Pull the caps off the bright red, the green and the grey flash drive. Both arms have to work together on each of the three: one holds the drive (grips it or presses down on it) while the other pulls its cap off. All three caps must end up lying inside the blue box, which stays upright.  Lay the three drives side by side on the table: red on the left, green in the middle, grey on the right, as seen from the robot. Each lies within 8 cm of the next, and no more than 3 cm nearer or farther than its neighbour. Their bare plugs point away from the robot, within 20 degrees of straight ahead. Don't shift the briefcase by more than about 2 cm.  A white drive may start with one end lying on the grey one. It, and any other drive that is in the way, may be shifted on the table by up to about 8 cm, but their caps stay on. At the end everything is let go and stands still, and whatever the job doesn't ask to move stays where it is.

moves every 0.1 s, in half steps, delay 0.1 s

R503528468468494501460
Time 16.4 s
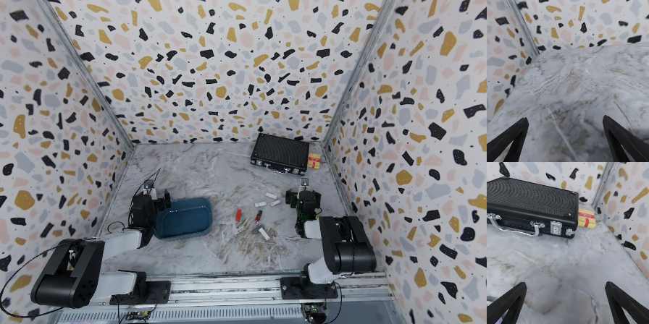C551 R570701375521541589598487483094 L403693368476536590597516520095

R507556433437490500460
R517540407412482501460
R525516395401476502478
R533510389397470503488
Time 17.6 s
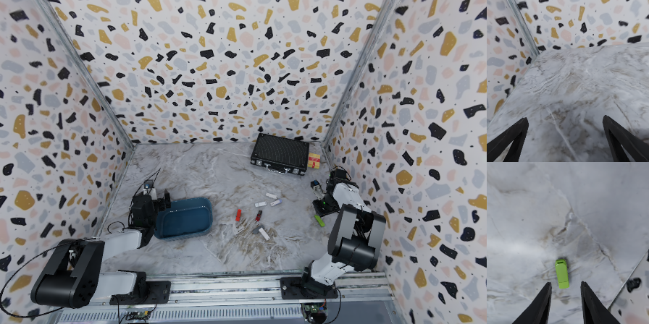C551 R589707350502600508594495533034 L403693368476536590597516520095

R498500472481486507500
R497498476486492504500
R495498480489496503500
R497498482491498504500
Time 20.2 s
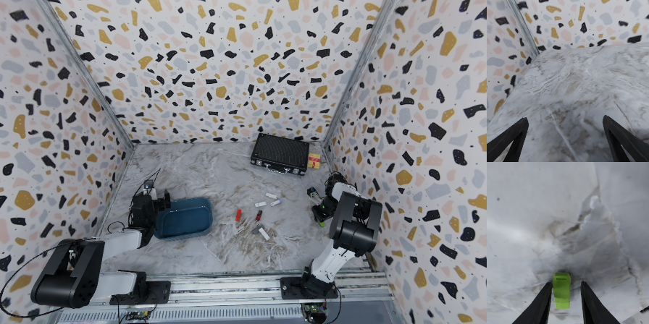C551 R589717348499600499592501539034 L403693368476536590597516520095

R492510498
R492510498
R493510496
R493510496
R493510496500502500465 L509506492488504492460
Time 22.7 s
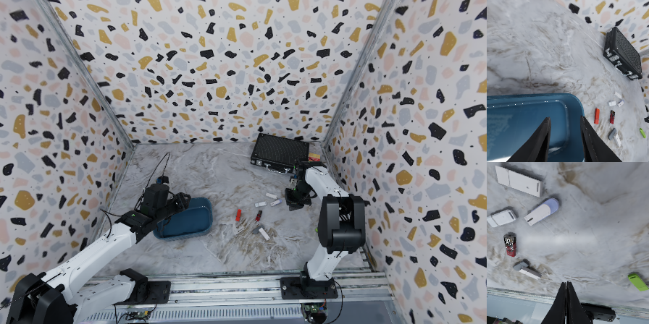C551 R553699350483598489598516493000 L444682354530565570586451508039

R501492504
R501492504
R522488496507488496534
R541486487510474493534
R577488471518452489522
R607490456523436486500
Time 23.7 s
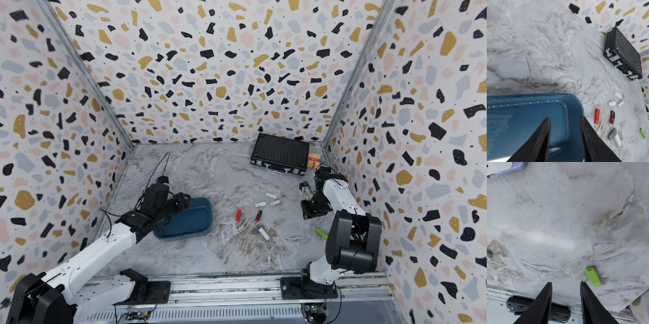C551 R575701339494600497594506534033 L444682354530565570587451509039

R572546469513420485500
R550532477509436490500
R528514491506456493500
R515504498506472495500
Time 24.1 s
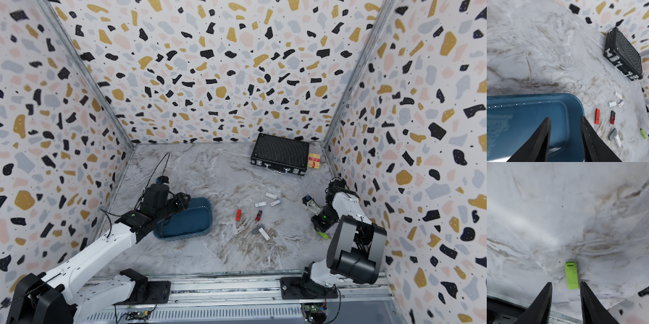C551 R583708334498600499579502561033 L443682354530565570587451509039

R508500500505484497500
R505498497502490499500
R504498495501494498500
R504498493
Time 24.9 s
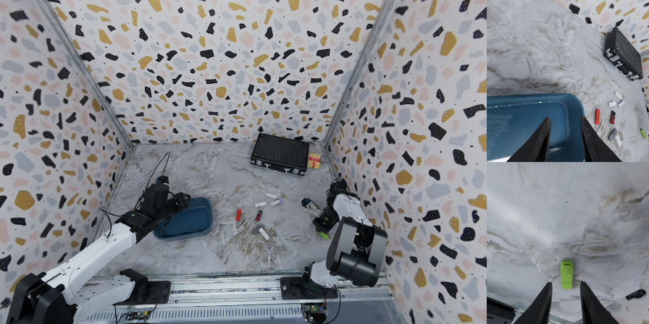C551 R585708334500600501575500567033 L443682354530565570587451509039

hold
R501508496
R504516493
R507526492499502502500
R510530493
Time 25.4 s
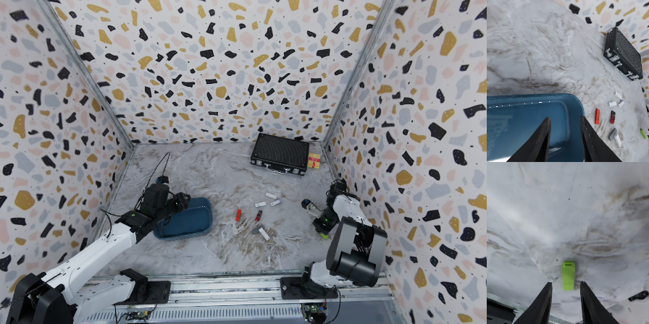C551 R585710333500600500575500566033 L443682354530565570587451509039

R507534498
R503536503
R501534504
R500532506
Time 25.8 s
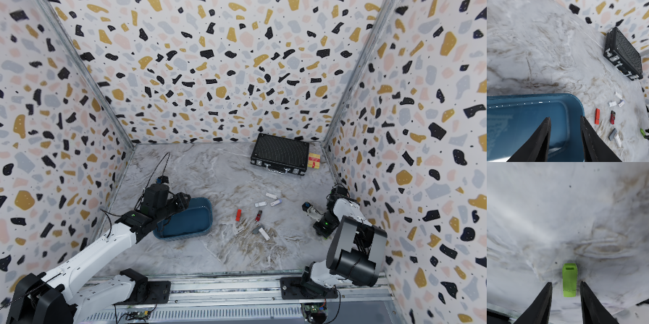C551 R586714332500600501575500566033 L443682354530565570587451509039

R501524504
R501520504
R499514504
R498512501
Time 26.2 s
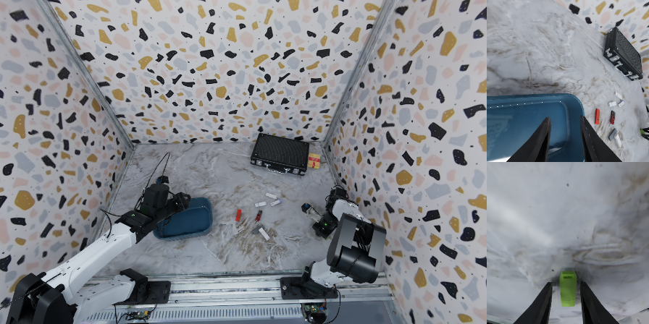C551 R586716332501600502575498566033 L443682354530565570587451509039

R496512499494502505500
R496512499494502505500
R496508499
R498504501
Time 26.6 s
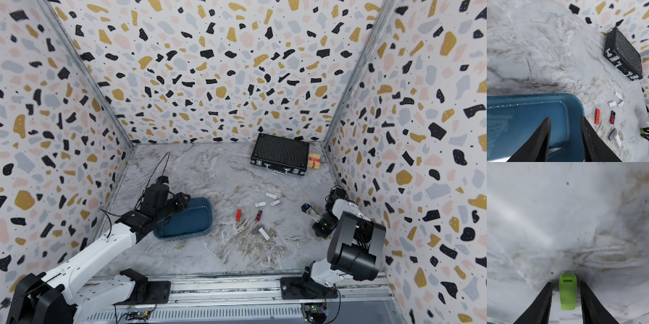C551 R586717332500600500575500566033 L443682354530565570587451509039

R498504501
R498504501
R498504501499500502467 L509498496499502496500
R498504501499500502467 L514498494496502493500
R496506499499500502483 L526496489493502488500
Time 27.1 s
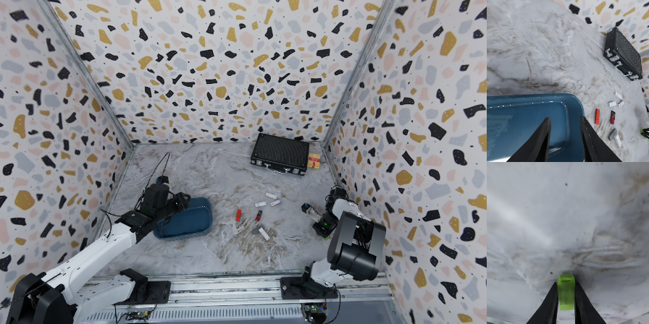C551 R586717333500600501575500566017 L444682354530565570587451508039

R497504497499502504483 L537494486491504481500
R491484487494502505483 L544490484488504476500
R486464477490502507490 L544490484486502475500
R480430477486510511490 L544490484487502473500
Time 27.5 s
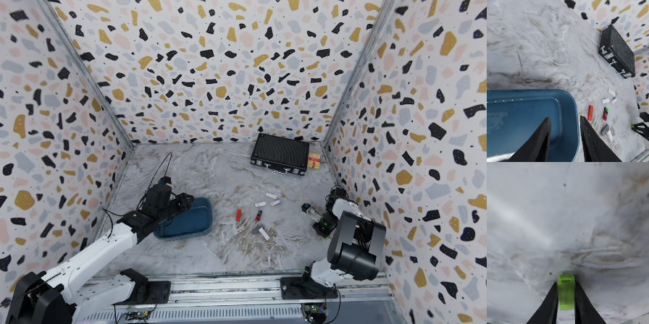C551 R586717331499600499575502566017 L449681353536564567583444509039

R475400486488520511490 L545492482485502475500
R439392509492542512490 L542492483485502475500
R401404517489560516490 L544490484485502473500
R363434520484574520490 L544488484485504473500
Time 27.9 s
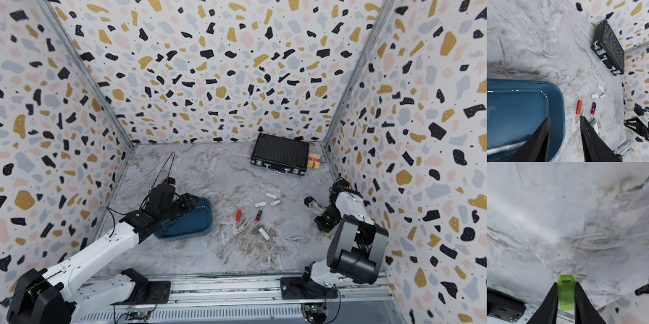C551 R580703335495600496583506556017 L455680350544564563577437511039

R350454521479584521490 L546488484485504473500
R350468521476592518490 L548486485487504473500
R351474523472594517490 L550484487487504473500
R353472526469596514490 L550486487488502471500
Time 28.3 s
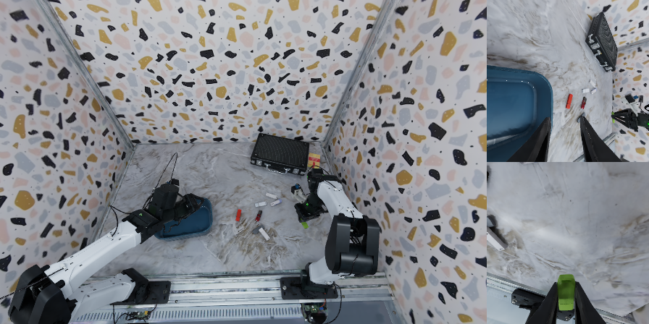C551 R557699340486599491596516525017 L461680348551563559570430514039

R352470528469596514490 L549486489488502471500
R352470528466596511490 L548486491488502471500
R353470526464594510490 L548490491485504473500
R353470526460592509490 L550492494485504473500
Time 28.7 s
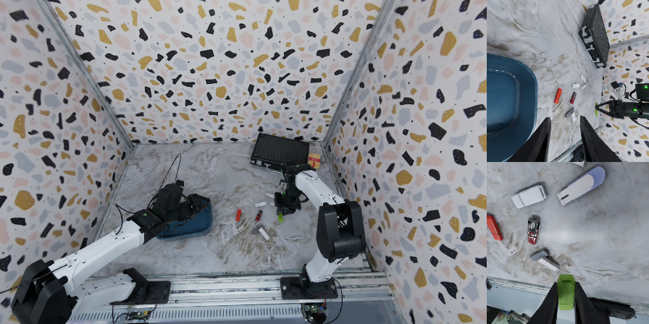C551 R534696346477596485596521483017 L467679347559559555562423517039

R353470524458590507490 L551492496486506471500
R353470524455588504490 L550492500488506471500
R354470522451586502490 L549492504488506471500
R360472522452584500490 L544500507487506473500
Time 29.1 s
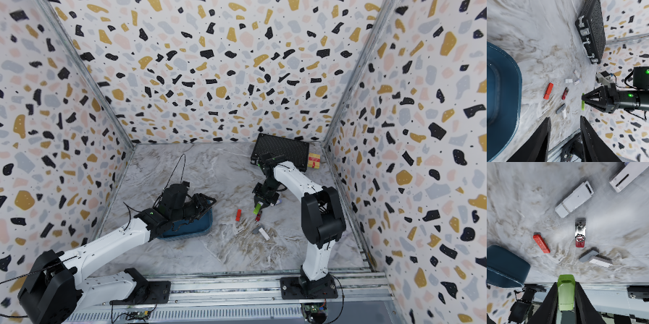C551 R511694352467592479582516445017 L474680348566556551554418521039

R365472519451580498490 L541506508486504475500
R397476511459566496490 L530508505487504480500
R425480507468552497490 L520508502488502484500
R464486496476534495490 L513504498491502489500
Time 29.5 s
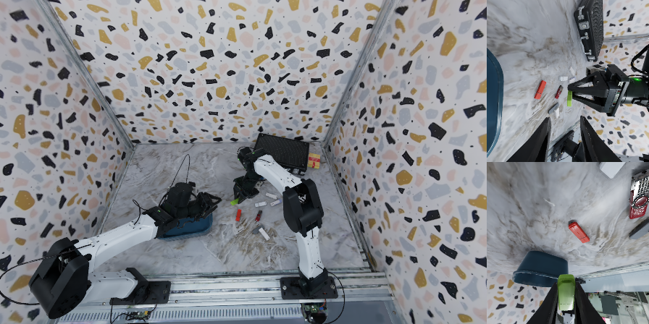C551 R493692357460588475560505420017 L478681349571553547547415525039

R483486493485520495490 L510502495494502492500
R492488491490512497490 L506504493495502494500
R494490492492506498490 L504504493495502496500
R494490492494504500490 L502506492495502496500
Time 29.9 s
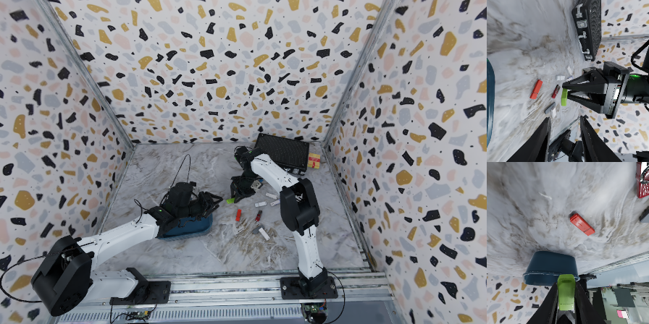C551 R491692357460588474553500415017 L479681350572552547545414525039

R494490492 L503508490494502498500
R494494492 L502508492494502498500
R495496494 L500508494
R497498497 L499508496
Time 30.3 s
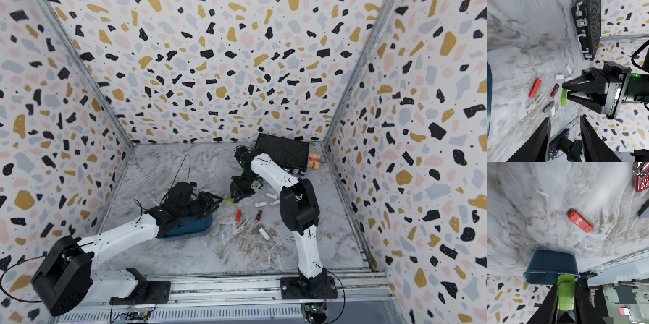C551 R491691356459587473552498415017 L479681349573551546544414526039

L499508496
L499508498
L499508498
L499504498
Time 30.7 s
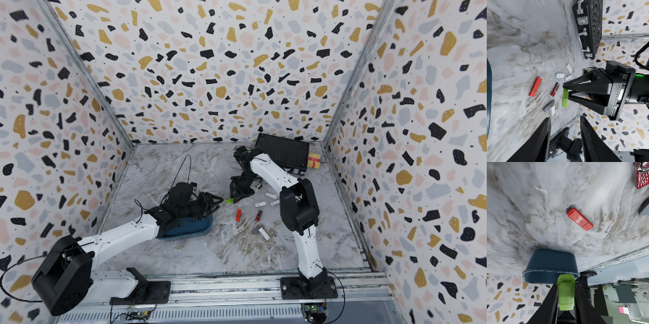C551 R491690356459587473552498415017 L479681349573552545544414527039

hold
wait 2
L506500508
L514500515502498501500
L525502522
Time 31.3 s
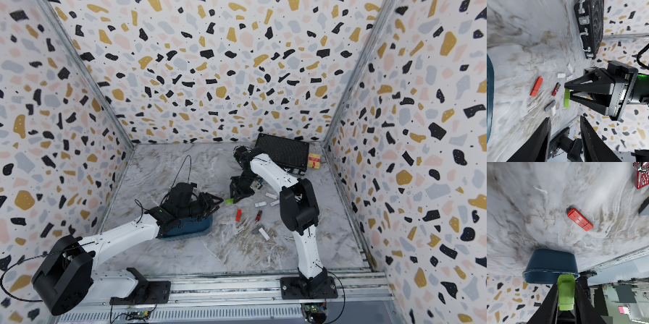C551 R491690356459587473552498415017 L479683349572553544545415528039

L533492530507500498500
L535482535510498495500
L535478537512498493500
L530482532510498493500
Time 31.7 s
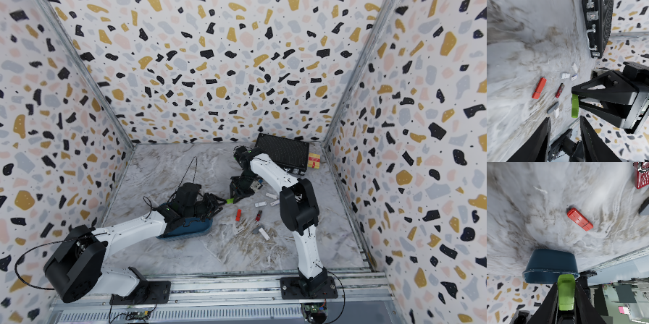C551 R491690356459587473552498415017 L483687350572555542546416529039

L526488526508498494500
L519488522507498496500
L515486519507498498500
L511480518507498498500
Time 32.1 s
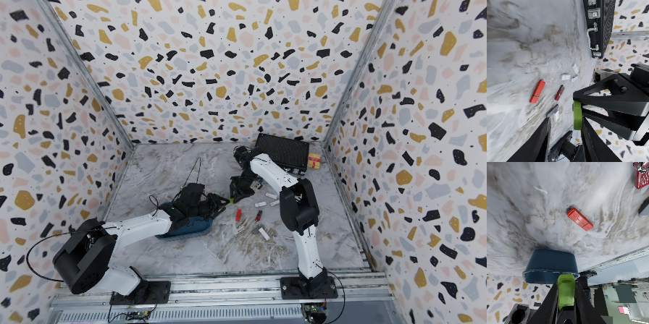C551 R491690356459587473552498415017 L485690351572555542546417530039

L509476517507498496500
L509476517507498496500
L508476517507498496500
L508476517507498496500
L508476517507498496500
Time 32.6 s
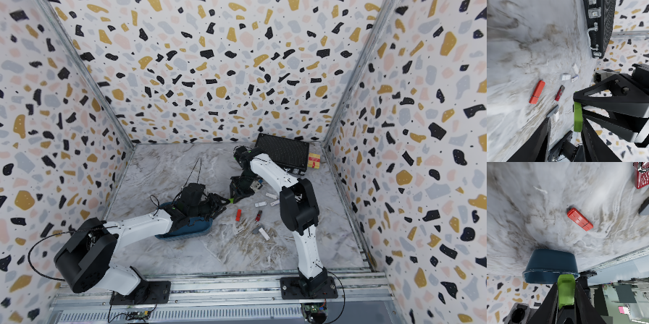C551 R491690356459587473552498415017 L486689352572555542546416529039

L506480514507498498500
L505486510
L501496504
hold
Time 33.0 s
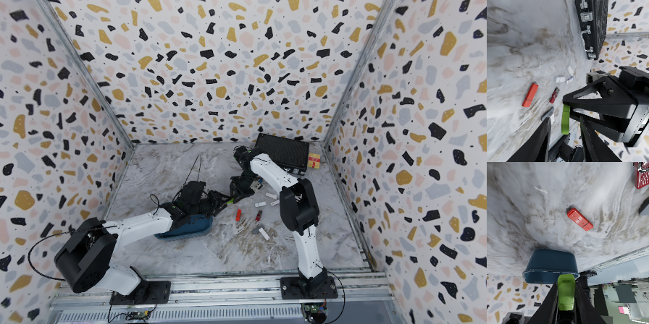C551 R491690356459587473552498415017 L487687354573552544545415527039

hold
hold
L501502498500500500462
L501502498500500500462
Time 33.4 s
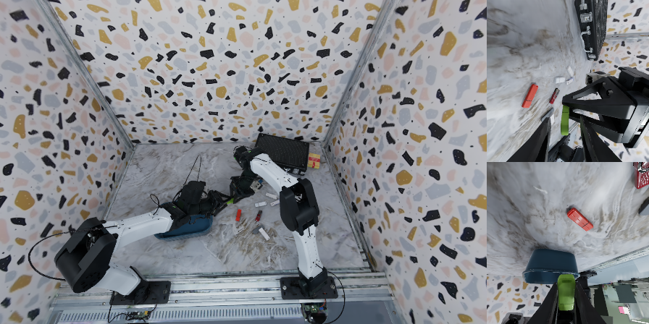C551 R491690356459587473552498415017 L487687354573552544545415527017

L501502498498500499484
L502498499501500498494
L502498499501500498494
L502498499501500498494
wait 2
L499498498498502499494
L497500495
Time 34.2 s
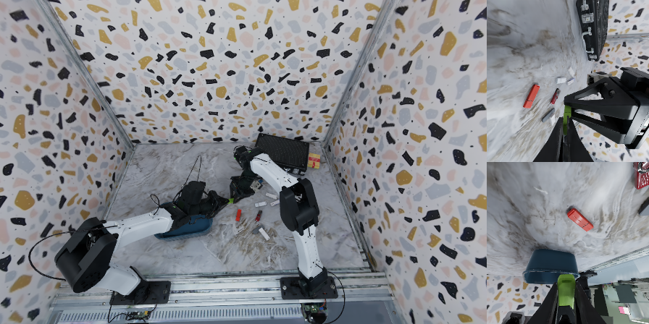C551 R491690356459587473552498415017 L486687354572553545545415528007

L490498491
L484496485496502501494
L475490478
L467486470494504500494
L463478470496502501494
R505502506 L464470475501502498494
R503502503 L474478482
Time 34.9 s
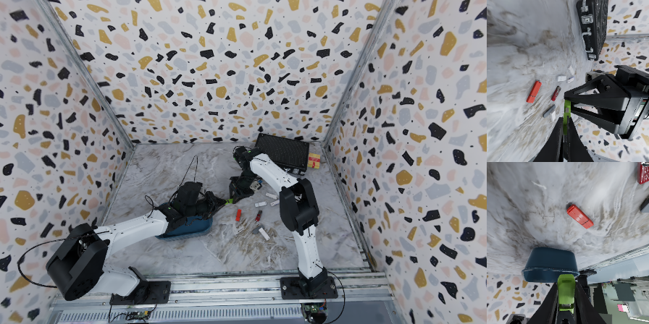C551 R490690356458587472552498415017 L483683351573552545544414527007

L479496487
L480514490494500507494
L482520491494500507494
L482520491494500507494
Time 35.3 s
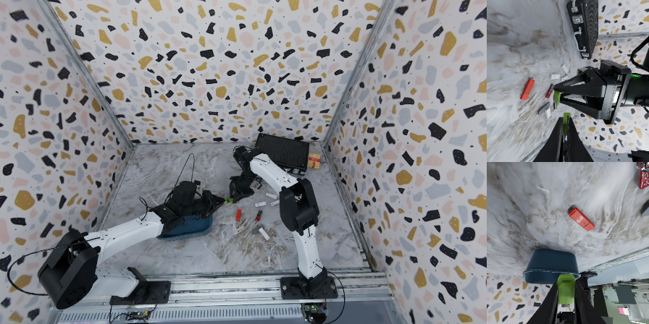C551 R490691356459587473552499415017 L483680351574549546542413525007

L482518491494500507494
L483514493494500507494
L489506495
L495502496
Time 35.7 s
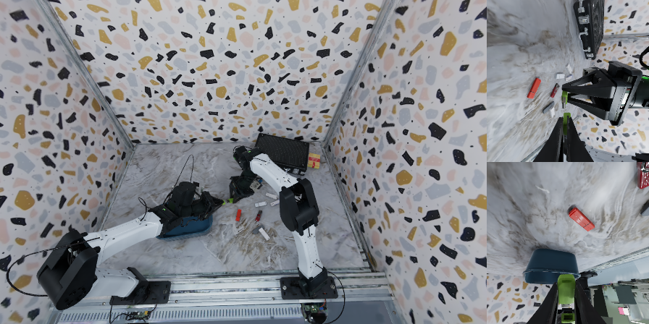C551 R490691356459587473553498415017 L481683350572553544545415528007

hold
hold
hold
hold
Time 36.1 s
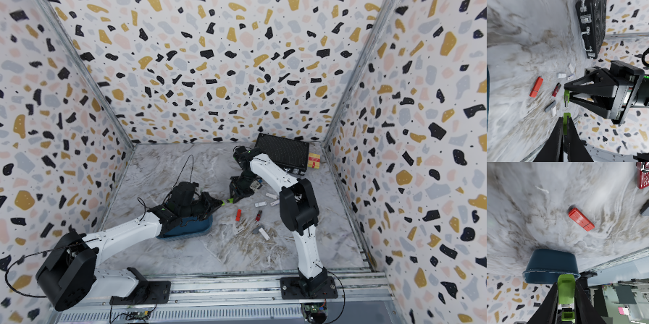C551 R490691356459587473552498415017 L481683349572553544545415528007

R501502498516480503490 L490506491499508504494
R502506501532462503490 L479514479497514510494
R502508486552428509490 L458518473502522515494
R498496479568398516490 L446518472506528521494
R495482467575376520490 L436516475514530523494
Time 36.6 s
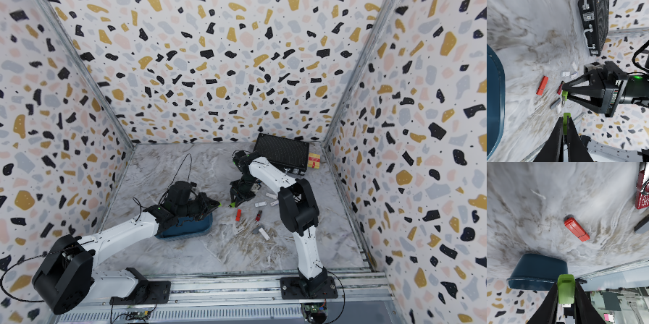C551 R492696351466590473572506431017 L475683348572556540551417524007

R494478469577366523490 L438514476518532524494
R495484467575360522490 L440512476520534525494
R497490466571356521490 L440512478520536525494
R497492466566354517490 L441512483524536524494
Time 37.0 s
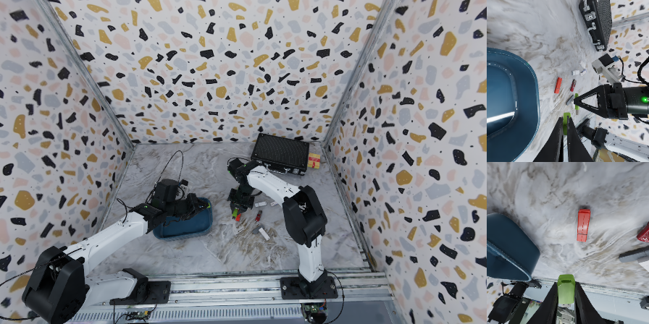C551 R494696342473594479596526494017 L463684347570561537562422509007

R497490468564352517490 L443506489527536522494
R495490467560352516490 L447504497533538522494
R496490465558350515490 L449504504537538521494
R496490465554348514490 L456512514541536523494
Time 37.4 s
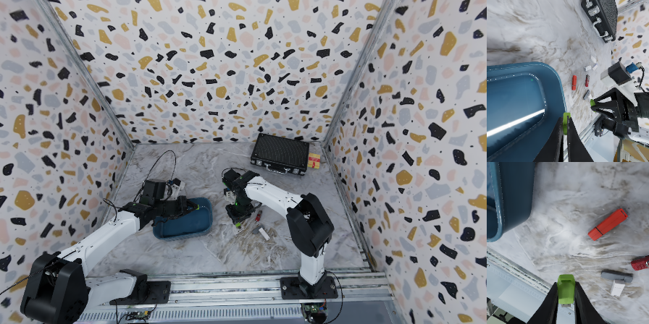C551 R495698333481597483573525563017 L452687347568564536571430490007

R494492465550348513490 L461522520543536525494
R493492467547348512490 L475538522542536527494
R491492466543348510490 L481554523542536527494
R489496468540346507490 L492562521536530521494
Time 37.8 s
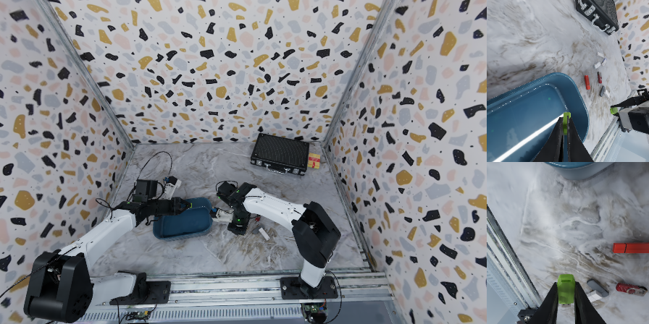C551 R497699324489599488510513599017 L446691350566565538575444466007

R487498467538346507490 L498562520529522515494
R486504469534346506490 L503558518521514508494
R486510471532346505490 L504556516513510504494
R482516476528346504490 L504554509508506502494
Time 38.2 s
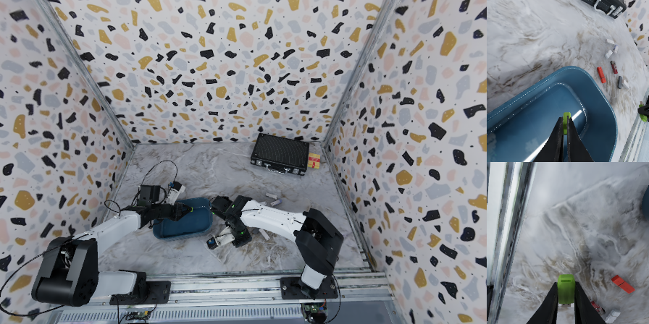C551 R497702317496600494439503580017 L445702350565566538575452455007

R479522479526346503490 L503552505502504501494
R470530487522358504490 L502544501500502500494
R467536492519368506490 L501538498498500499494
R471548498513408506490 L501532496496500501494
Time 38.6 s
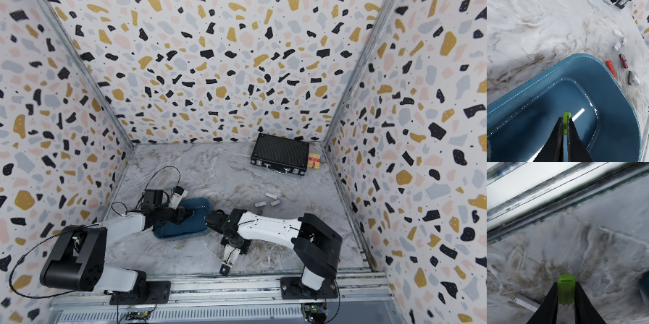C551 R495707312499600499402499522017 L445709349565566537575452454007

R480562498505444504490 L500528492492500500494
R497556497501470498490 L501520496494500500494
R506540495497484495490 L501516496
R501518496499490498490 L501512498
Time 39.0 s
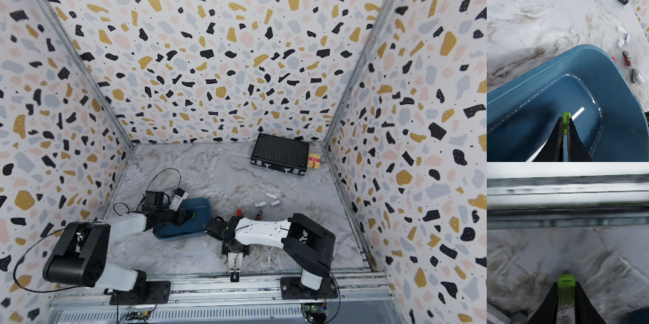C551 R496716311502600499400502500017 L445711349565567536575451455007

R496508499500494500490 L501512498
R494506500 L501512498
R494506500 L501512498
R494506498 L501510498
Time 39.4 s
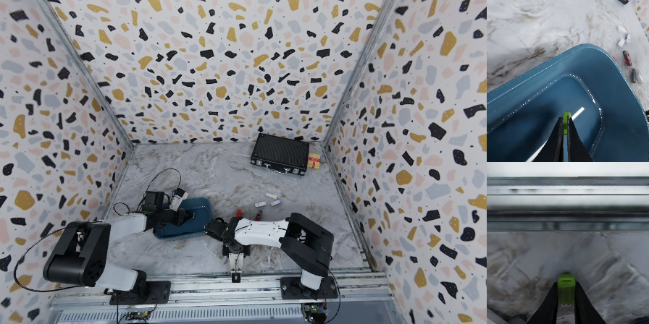C551 R496716311502600499400502499017 L445712348565567535575451455007

R494506498 L501506498
R496504499
hold
hold
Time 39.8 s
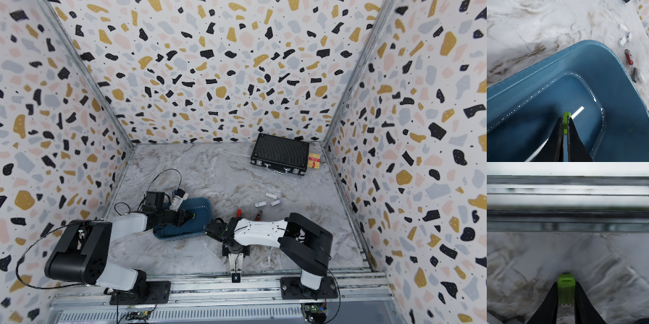C551 R496717311502600499400502498017 L445712348565568535575451455007

hold
R498500499499500502517 L501502498498500499521
R498500499499500502517 L500500500498500499521
R498500499499500502515 L500500500500500500516
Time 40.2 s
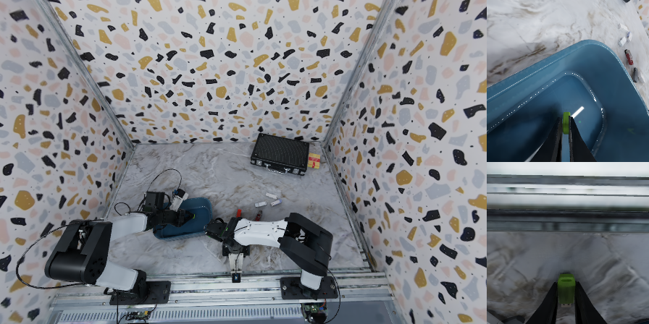C551 R496717311503600499400503497032 L445712348565568535575451456026

R494502500
R494502500
R492502500
R498494499499500502500
R501488496498500499500
R506466495 L499484489494500500500
R508444494497500497500 L498470479487500500500
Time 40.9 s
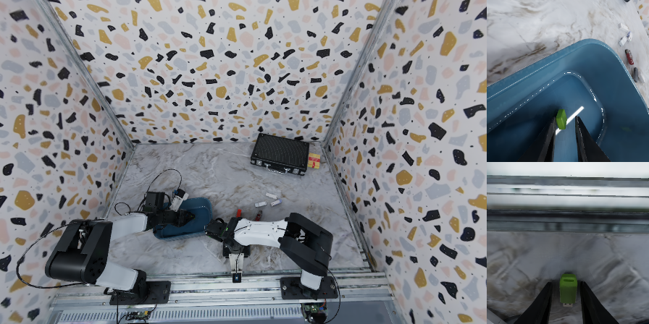C551 R496717311503600499400503497033 L445713348565568534575451456026

R504420499498520499500 L501428484490500499500
R498402506501540502500 L503388497
R498410527503582505500 L504380507482480482500
R505426545501616502500 L506396502463464468500
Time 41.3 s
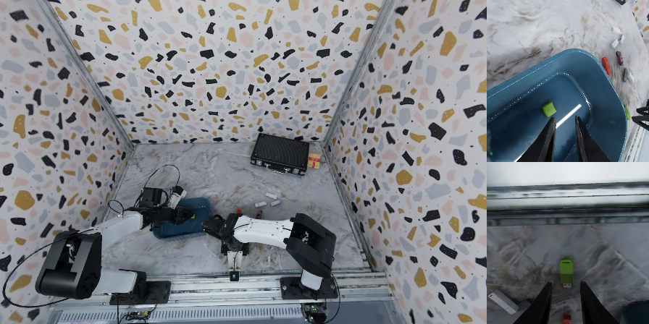C551 R495707312502600499400502509033 L445699349565567535575450457026

R511450562499642502500 L505426491443452458500
R515466571499656502500 L503436490436446454500
R513482570498660501500 L502440499449454460500
R513494570496662499500 L503442505463462468500
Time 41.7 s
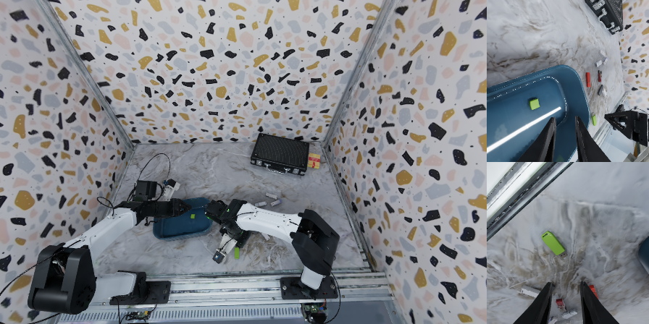C551 R496702322500600500429500570033 L445691348569564534570429491026

R510496572498662501500 L503456505477476479500
R508494573499662502500 L503468505487486488500
R507492575499664502500 L501474502494492492500
R505490576499664502500 L501476504499496496500
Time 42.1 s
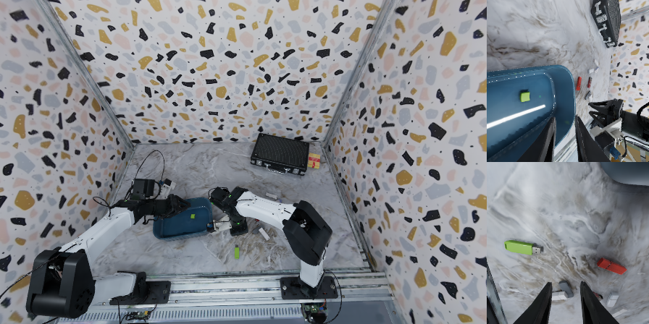C551 R497703333501600500497500600033 L446688348570563534565424506026

R505492576499664502500 L501476504
R507494575499664502500 L500474506
R505498574501664502500 L500476506
R505502576501664504500 L501484504
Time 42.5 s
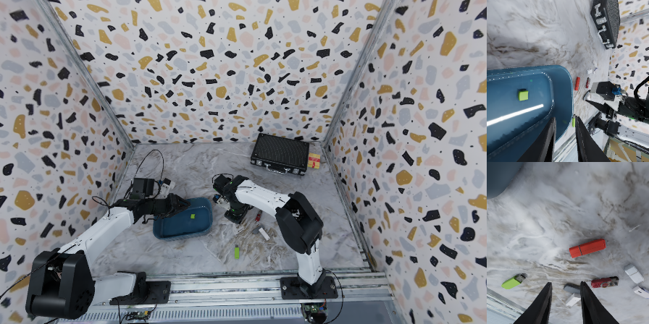C551 R498704344502600500567499574033 L446686349570562535564424506026

R503512570503662505500 L500496500
R502522565503658505500
R502522542503630503500
R498518529503602503500
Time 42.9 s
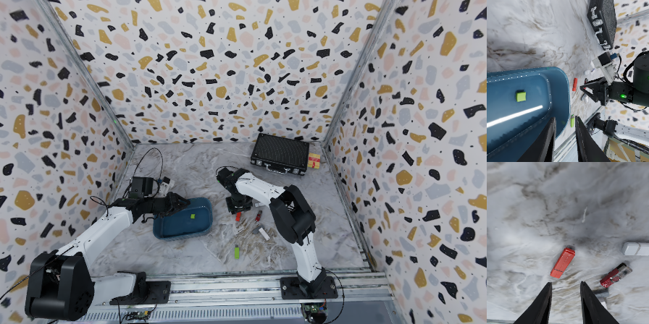C551 R499710352504600499599496511033 L446685349570561535564423506026

R496504520505568506500
R495496517505542506500
R497494516503526505500
R500494515503516503500
